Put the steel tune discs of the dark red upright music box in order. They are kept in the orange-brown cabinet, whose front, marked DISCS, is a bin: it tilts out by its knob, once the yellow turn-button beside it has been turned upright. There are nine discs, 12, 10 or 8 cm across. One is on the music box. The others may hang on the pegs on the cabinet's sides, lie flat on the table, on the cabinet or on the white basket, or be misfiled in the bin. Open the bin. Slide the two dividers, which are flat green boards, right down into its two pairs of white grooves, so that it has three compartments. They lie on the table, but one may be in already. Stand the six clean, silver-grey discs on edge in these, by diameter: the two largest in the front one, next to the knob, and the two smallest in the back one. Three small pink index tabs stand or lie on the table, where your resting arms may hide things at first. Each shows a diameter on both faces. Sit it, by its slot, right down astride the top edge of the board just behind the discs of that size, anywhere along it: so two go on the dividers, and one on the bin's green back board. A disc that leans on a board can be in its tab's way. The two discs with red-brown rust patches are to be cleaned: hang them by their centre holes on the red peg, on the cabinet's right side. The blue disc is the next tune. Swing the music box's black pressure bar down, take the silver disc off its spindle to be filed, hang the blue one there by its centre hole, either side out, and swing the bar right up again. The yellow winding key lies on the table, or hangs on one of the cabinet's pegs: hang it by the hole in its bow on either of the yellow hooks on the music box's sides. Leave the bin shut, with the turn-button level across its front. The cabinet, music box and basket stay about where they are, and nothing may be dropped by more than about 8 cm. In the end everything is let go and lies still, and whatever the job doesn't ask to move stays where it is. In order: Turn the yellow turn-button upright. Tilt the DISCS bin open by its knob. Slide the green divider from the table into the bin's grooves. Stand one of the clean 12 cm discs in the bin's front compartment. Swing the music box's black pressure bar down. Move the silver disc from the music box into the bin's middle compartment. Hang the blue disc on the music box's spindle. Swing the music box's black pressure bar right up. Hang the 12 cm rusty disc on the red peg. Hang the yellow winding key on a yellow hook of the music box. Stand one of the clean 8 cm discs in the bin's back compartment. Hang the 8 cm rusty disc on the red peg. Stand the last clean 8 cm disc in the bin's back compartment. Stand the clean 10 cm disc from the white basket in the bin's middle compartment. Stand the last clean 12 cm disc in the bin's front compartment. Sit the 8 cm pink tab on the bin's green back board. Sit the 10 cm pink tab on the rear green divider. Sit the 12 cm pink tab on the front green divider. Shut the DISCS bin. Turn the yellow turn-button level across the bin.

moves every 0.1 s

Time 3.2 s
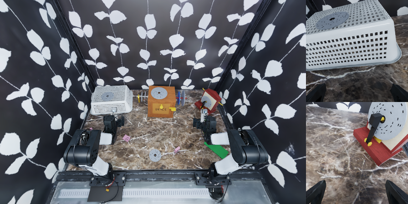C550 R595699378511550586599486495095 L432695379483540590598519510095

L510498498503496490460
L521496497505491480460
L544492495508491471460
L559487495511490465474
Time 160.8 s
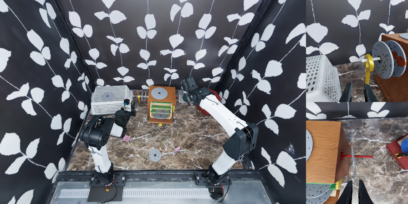C550 R555655389501578563600502496012 L467674396527499596596501473019

hold
hold
hold
hold
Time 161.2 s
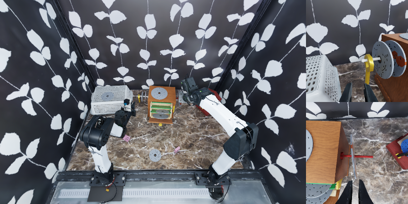C550 R555655389501578563600502496012 L467674396527499596596501473019

hold
hold
hold
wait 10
L504503502498499501500
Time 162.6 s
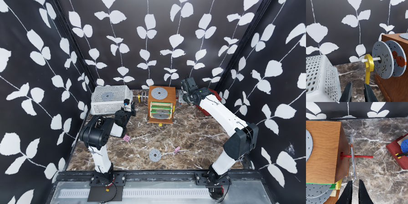C550 R555655389501578563600502496012 L467674397527499596596501473019

L508505505496499502500
L517502508496500502500
L525499510496501502500
L522500513497501502500
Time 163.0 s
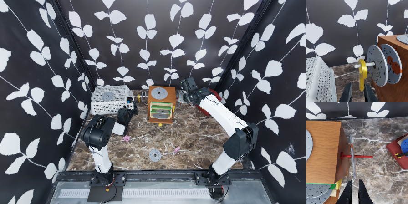C550 R555655389501578563600502496012 L473673399528501596596501472019

L515504516497500502500
L507508518497499502500
L505507518497499501500
L504504512
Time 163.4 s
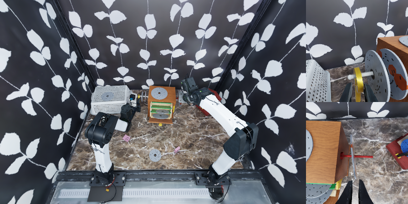C550 R555655389501578563600502496012 L476673405528502596596501472019

L503502506
L501503501
L501503500
L501503500
L501503500
L501503500
L501503500
L501503500
L501503500
L501503500
L501503500
L501503500
L501503500499500501480
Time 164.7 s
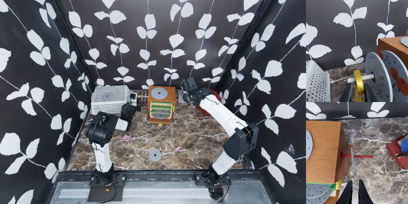C550 R555655389501578563600502496012 L476673406528502596596501472014

L501503500499500501480
L502503500499500501493
L502502500499500501493
L502502500499501501493
L502503500
L502504500
L501501500
L500498500
L498495500
L496493501
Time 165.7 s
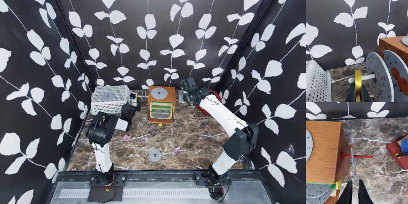C550 R555655389501578563600502496012 L476673406527503596596501473008

L492493501
L489494501
L486494500500502500493
L482494500
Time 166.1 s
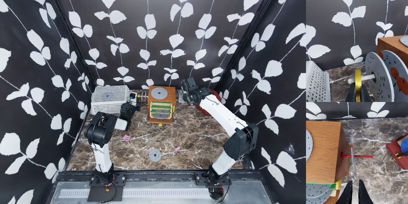C550 R555655389501578563600502496012 L476673406531504595595501469008

L475494501
L468495501501497500493
L470495501501495500493
L472494501501493500493
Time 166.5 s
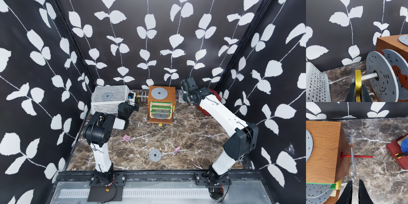C550 R555655389501578563600502496012 L474673406536504593593501464008

L473495501501492500493
L474495501501492500493
L474495501501491500493
L474495501501491500493
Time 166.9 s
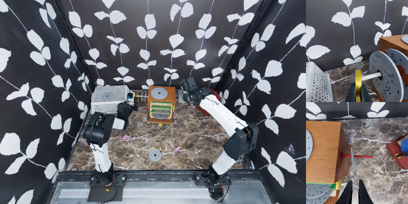C550 R555655389501578563600502496012 L470673407532504595595501468008

L479495500501493500493
L498493497
L510490496503503499493
L513492496502505499493
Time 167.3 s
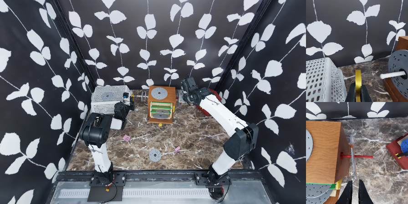C550 R555655389501578563600502496012 L464673407524505597597501476008

L511495497502504499493
L507497498501503500493
L504498499
L503498499
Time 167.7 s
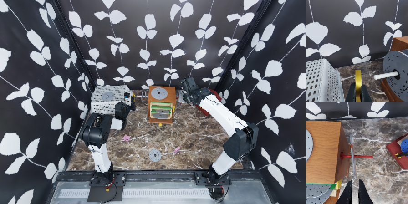C550 R555655389501578563600502496012 L466673407526504596596501473008

L502498500
L501498500
L501498500
hold
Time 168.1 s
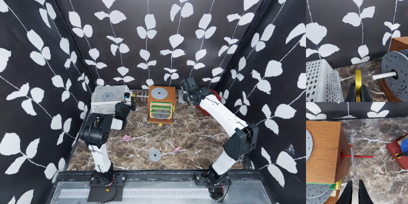C550 R555655389501578563600502496012 L466672407527504596596501472008

hold
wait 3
R489495500507489500522 L503493492504507499493
R478490500514478501522 L507486483507514499493
R470493489519466501513 L505482470510521499493
